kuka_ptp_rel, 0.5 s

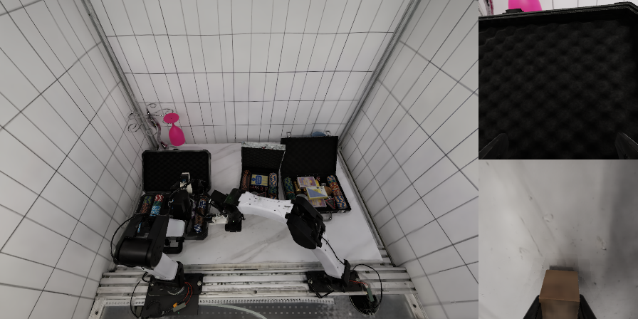R joints 61 128 104 -63 -3 -27, 210 84 36, -1 5 -100, 100 -5 -1, 29. L joints -7 90 20 57 -12 2, 392 293 116, 97 10 -22, 8 -99 -8, 93. Camera -117 56 888, 64 0 -77, -2 -100 -1

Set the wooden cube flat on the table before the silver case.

R: PTP_REL {A1 0.17, A2 -0.29, A3 -0.02, A4 0.04, A5 -0.33, A6 0.07}
R: GRIP(51.7)
